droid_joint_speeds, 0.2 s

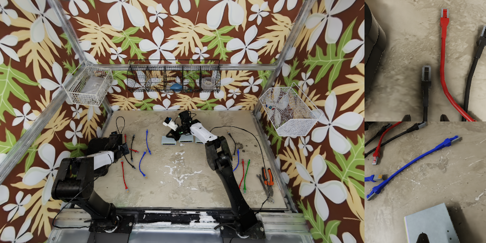R joints 27 149 127 -34 -44 -27, 481 82 65, 2 81 -59, 94 -23 -27, 0. L joints 4 95 43 1 -14 -17, 386 362 49, 58 25 -77, 40 -92 0, 25. Camera -97 -48 886, 65 4 -76, 4 -100 -2

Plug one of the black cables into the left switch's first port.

[0.00, 0.01, -0.02, 0.02, -0.01, -0.01, 1.00, 0.04, 0.15, -0.04, 0.23, 0.10, 0.11, 0.74]
